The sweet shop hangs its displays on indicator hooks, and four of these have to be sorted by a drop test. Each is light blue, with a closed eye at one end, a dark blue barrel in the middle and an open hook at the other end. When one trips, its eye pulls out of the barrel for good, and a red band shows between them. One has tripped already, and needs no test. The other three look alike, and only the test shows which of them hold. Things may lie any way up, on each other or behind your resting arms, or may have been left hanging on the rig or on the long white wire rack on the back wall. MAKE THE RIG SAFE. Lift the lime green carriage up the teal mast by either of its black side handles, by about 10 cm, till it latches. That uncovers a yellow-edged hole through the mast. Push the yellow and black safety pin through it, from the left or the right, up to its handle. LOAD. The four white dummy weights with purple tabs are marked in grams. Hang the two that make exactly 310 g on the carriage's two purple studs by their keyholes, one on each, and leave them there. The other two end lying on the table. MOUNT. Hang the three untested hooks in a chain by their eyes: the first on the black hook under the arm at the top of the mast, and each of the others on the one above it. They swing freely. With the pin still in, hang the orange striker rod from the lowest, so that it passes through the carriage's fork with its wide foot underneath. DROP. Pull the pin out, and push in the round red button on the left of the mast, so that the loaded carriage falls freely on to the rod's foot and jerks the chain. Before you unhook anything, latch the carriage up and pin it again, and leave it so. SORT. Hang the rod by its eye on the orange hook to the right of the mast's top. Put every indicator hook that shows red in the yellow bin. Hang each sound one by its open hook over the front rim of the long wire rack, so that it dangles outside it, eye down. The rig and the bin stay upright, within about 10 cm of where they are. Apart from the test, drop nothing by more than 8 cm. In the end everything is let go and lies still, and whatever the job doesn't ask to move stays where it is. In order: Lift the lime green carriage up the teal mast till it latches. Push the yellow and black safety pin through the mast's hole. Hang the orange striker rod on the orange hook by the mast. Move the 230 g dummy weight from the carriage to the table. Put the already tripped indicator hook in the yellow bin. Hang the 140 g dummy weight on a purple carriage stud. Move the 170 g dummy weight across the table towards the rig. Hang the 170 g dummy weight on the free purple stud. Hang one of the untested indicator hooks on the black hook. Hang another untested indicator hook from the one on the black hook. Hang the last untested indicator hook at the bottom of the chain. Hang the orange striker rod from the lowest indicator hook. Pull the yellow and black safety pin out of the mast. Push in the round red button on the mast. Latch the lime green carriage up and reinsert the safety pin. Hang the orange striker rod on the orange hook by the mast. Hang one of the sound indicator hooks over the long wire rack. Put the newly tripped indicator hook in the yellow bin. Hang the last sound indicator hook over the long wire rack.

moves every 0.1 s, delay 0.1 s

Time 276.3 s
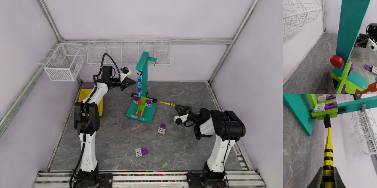C551 R563695382428510569505402519017 L493663408594526523524501403000

hold
hold
hold
L497499502497497496540
L494499503494493492540
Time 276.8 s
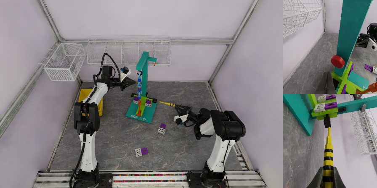C551 R563695382428510569505402519017 L493663408594526523524501403014

L487506500486487487538
L482507496480483483513
L475498494478478480507
L473489494479474478500
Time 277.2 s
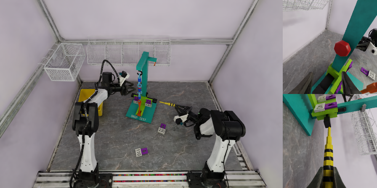C551 R563695382428510569505402519017 L489675406592523531536474410051

L474486492479472476500
L476486491479471474500
L479486491479471472500
L481487492479471471500
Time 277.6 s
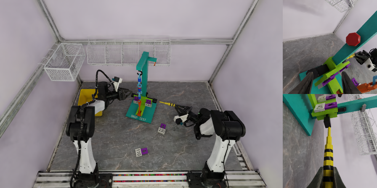C551 R563695382428510569505402519017 L483679401586518547549447431051

L483487493480472469500
L485487494481473467500
L490492496481477465500
L495496497481481463500
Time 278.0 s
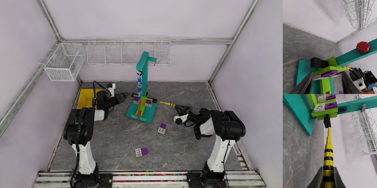C551 R563695382428510569505402519017 L478684398572513568545417468051

L501503502483487464500
L505515505482491464500
L508528508482496469500
L509529508484500474500
